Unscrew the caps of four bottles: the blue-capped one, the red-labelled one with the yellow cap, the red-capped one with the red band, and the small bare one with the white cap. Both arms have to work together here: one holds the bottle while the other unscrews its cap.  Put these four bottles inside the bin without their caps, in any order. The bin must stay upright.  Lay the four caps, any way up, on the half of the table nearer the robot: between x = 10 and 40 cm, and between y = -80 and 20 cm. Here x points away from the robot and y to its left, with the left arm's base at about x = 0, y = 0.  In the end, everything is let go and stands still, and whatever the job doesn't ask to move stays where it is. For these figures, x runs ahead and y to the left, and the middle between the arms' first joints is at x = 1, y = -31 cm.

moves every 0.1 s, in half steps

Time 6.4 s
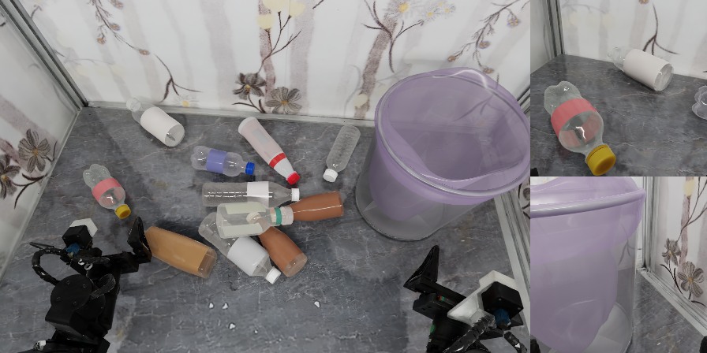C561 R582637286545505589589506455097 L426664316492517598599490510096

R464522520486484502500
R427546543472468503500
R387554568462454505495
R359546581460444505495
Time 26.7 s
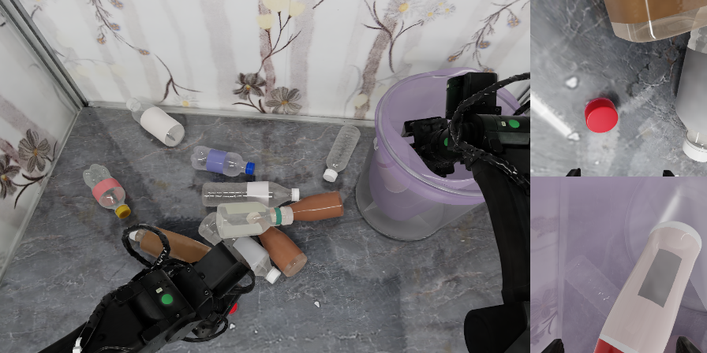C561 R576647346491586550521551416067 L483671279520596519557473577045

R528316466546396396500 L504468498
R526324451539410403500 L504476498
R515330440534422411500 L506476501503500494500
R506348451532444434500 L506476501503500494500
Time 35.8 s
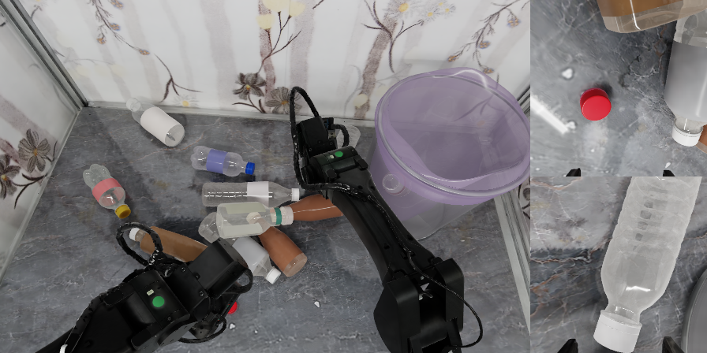C561 R542679352527584548596478485051 L483667279522595520557471577045

R504550516
R504546514
R501540510
R499534508
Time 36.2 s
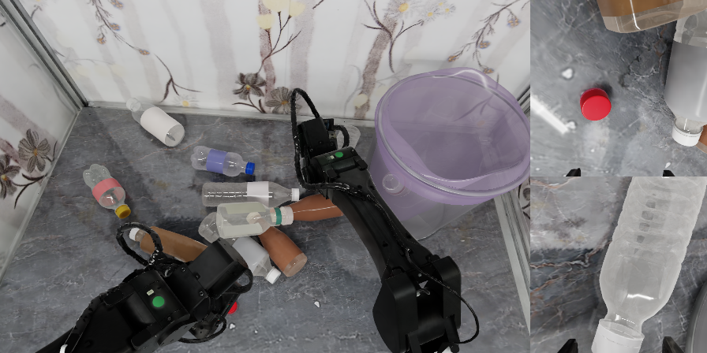C561 R543681353527584548596478485051 L483667279522595520557471577045

R499532508
R499532506
R499532506
R500532504
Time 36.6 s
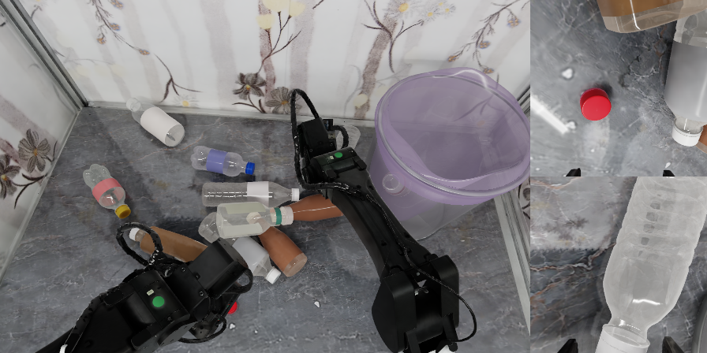C561 R542683354526584547597478486051 L483667279522595520557471577045

R500522502
R500508502
R498496502
R498492502
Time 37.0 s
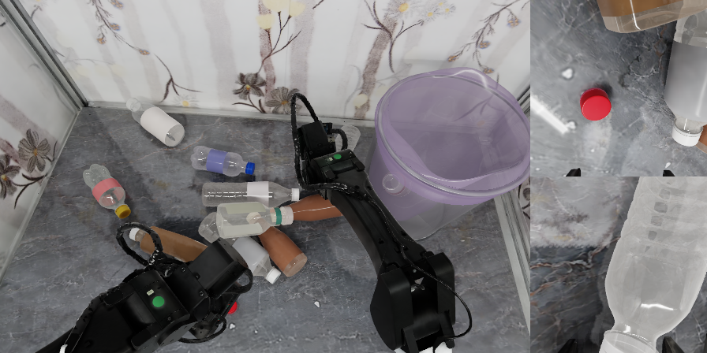C561 R543686354525585546597479486051 L483667279523595520557471577045

R498492500
R500494500
R500494500
R500494500
R500494500
R500494500
R500494500
R500494500500500500460
R500494500500500500460
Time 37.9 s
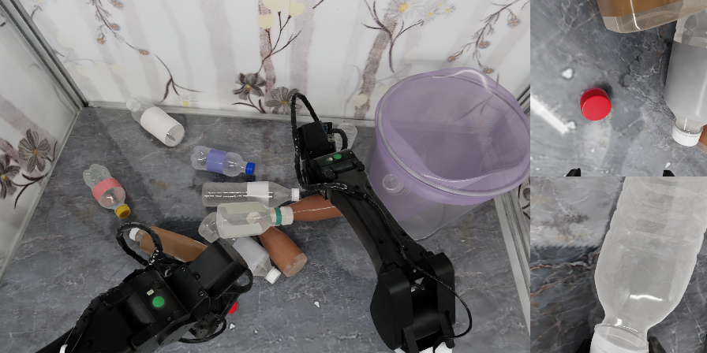C561 R542686354525585547597479486033 L483667279522595520557471577045

R500494500500500500468
R500498498500500498468
R500500496498500498468
R500478498502500500490
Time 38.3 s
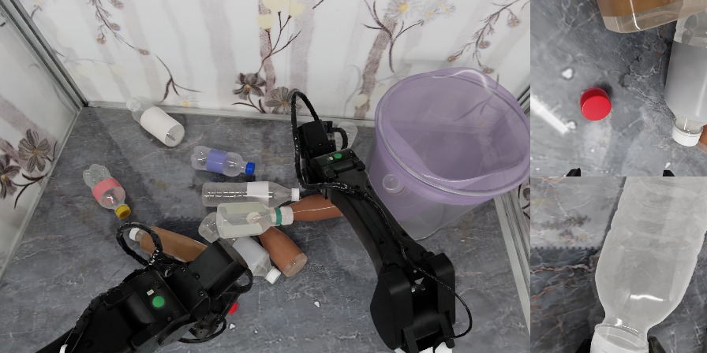C561 R542685354525585547597479486033 L483667279522595520557471577045

R500456500506500501490
R498424502515500504490
R497386506521500506490
R498346514533502510490
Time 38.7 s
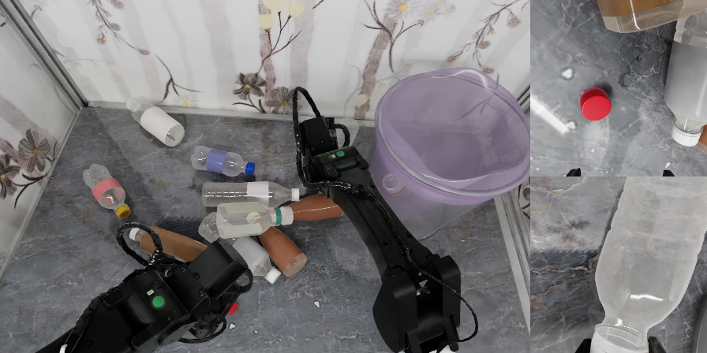C561 R542679355524583550597481485033 L483667279522595520557471577045

R499324524544506513490
R487342493542508511490
R477372462533510510490
R471430405519508504490
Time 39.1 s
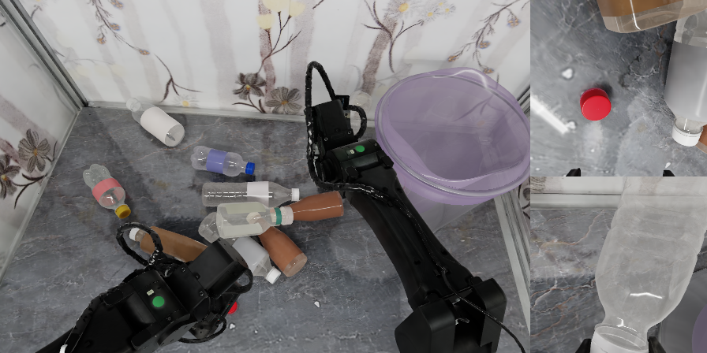C561 R542658352522576561597487480033 L483667279522595520557471577045

R458466368510504503490
R463492341506502501490
R475492342510504501490
R490492348514508502490
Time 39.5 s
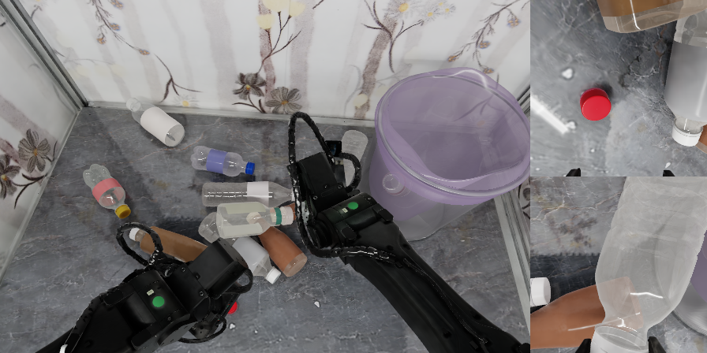C561 R537660323522579558598484484033 L483667279522595520557471577045

R498496349515510504490
R501506353515510508490
R509516354513510510490
R521546371505506509490
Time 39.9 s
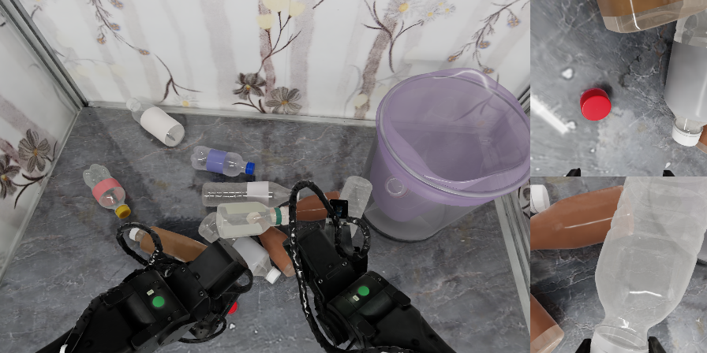C561 R536663296519579559598487486033 L483667279522595520557471577045

R526570382499502506490
R534598415487504495490
R535616439478506486490
R522592469480506488490
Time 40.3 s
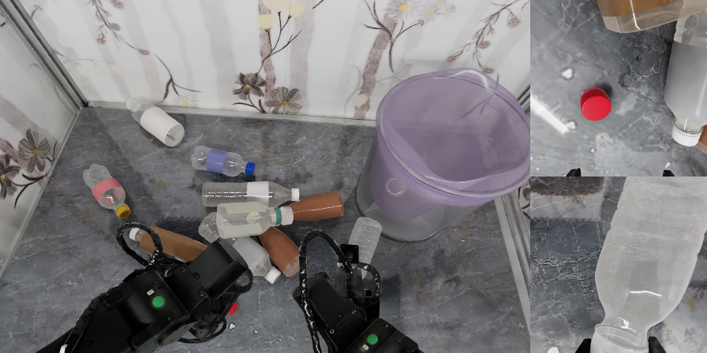C561 R542677282522582552597482486033 L483667279522595520557471577045

R512576480485504490490
R507546487491502495490
R505528491
R507522491498502498518
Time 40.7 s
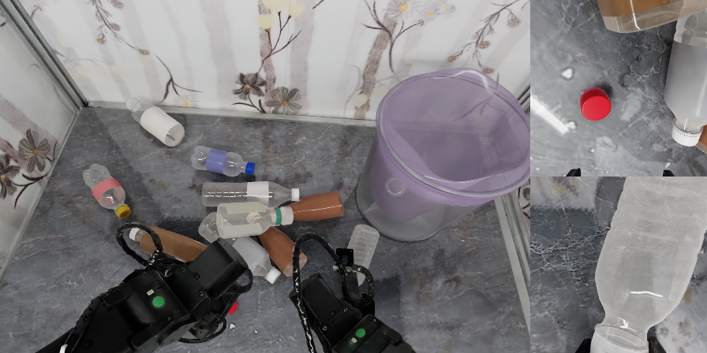C561 R542681281524584549597480486033 L483667279522595520557471577045

R507522489496502497518
R507522487496502497517
R509522487496502497500
R509520489496502497500
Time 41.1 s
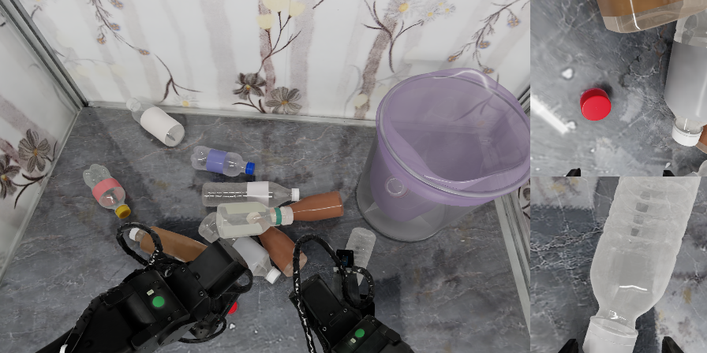C561 R543683281525584548597479486050 L483667279522595520557471577045

R505512491
R491470489502496514500
R478434483506492530500
R488408487512494535533
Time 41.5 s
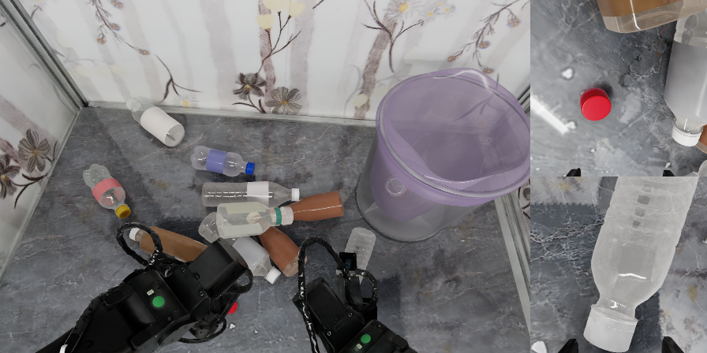C561 R541679279519585550598486487058 L483667279522595520557471577045

R502396496516500534533
R509438495509500521517
R509474495501500508500
R501494494
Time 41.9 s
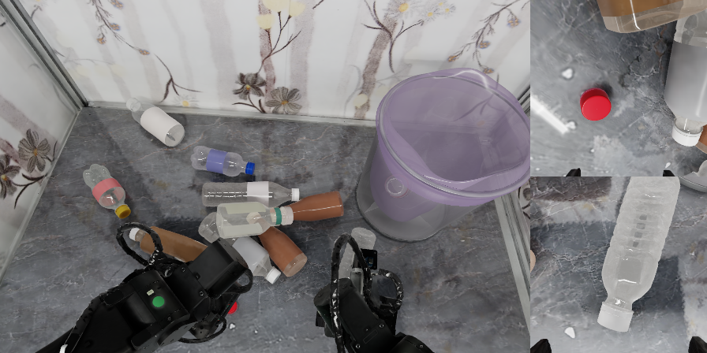C561 R542670279510583555599499485083 L483667279522595520557471577045

R501496494
R502496496
R500494496
R500494498
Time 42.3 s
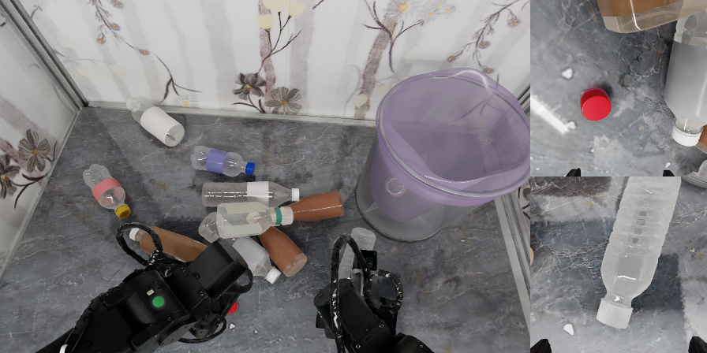C561 R542670279510584554599498485083 L483667279522595520557471577045

R500492500
R500492502
R500492502
R500492504
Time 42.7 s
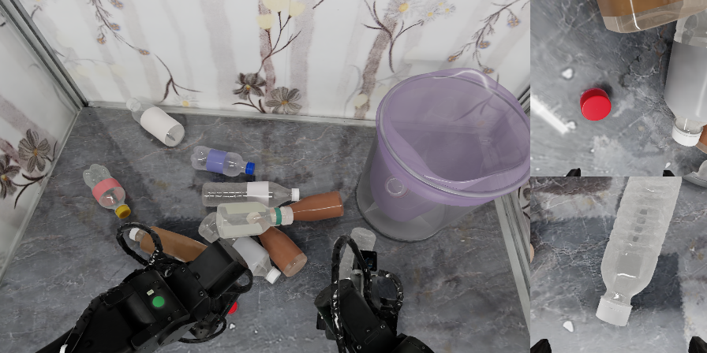C561 R542670278509584554599498486083 L483667279522595520557471577045

R500494504
R500498502
R498498502
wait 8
R499504512500514502500
R503512524500528500500
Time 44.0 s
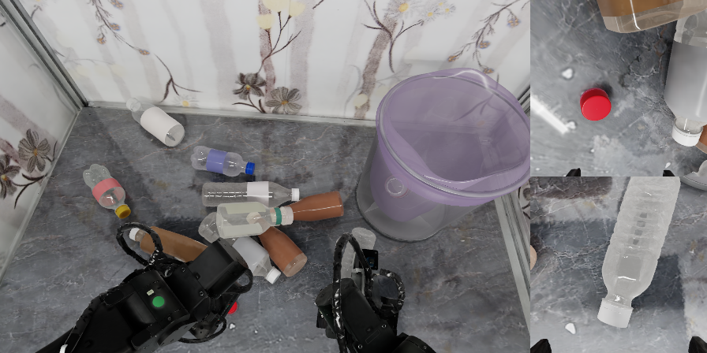C561 R541669280509583555599500484083 L483667279522595520557471577045

R506522534500538500500
R514532533498546496500
R525546537498544496500
R532550545500540496500
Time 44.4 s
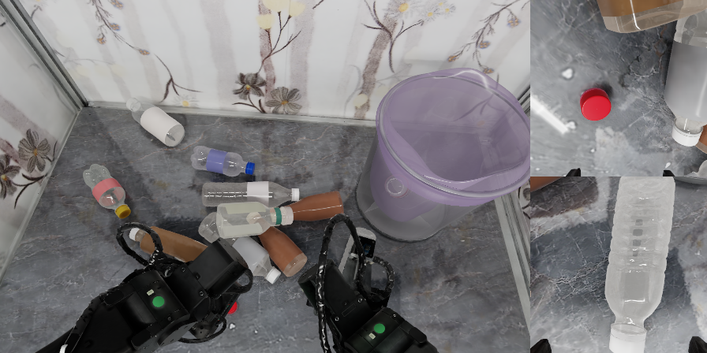C561 R541673286518584550594500467083 L483667279522595520557471577045

R535548538502532496500
R528542535503520496500
R520534532506510497500
R518530530505506495500
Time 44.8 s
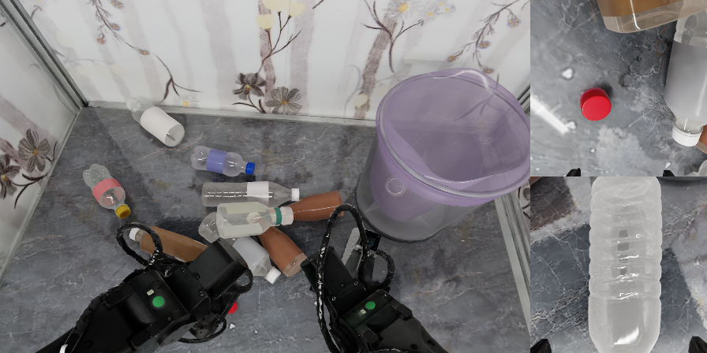C561 R544679291523584549590500457083 L483667279522595520557471577045

R517532524503504496500
R516532518501502494500
R516532512499502494500
R515532508497500494500
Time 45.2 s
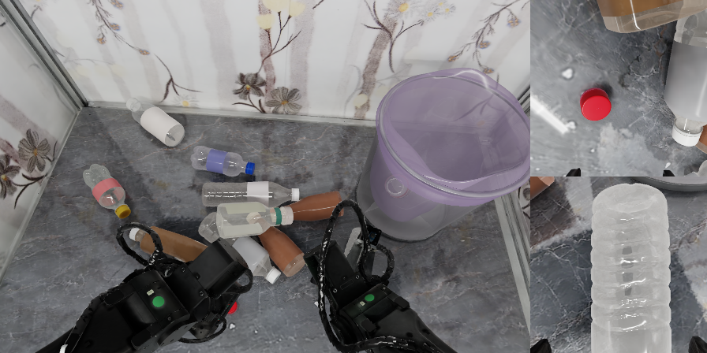C561 R545681294523583550590502456083 L483667279522595520557471577045

R517532506497500492500
R517534506497500492500
R514532502495500495500
R512528499495500495500
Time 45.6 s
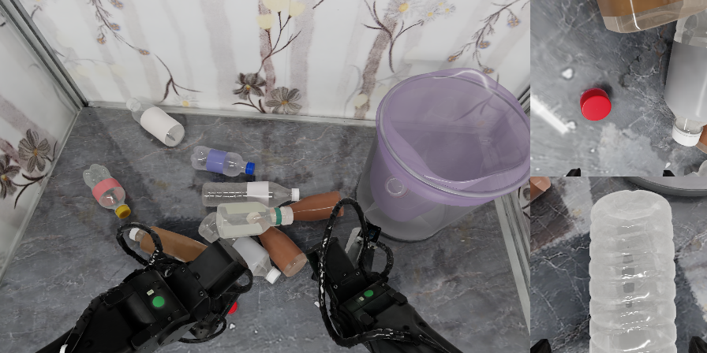C561 R546683296523583550590501456083 L483667279522595520557471577045

R511524495495500495500
R509524493495500495500
R509524493495500495500
R509524491495500495500
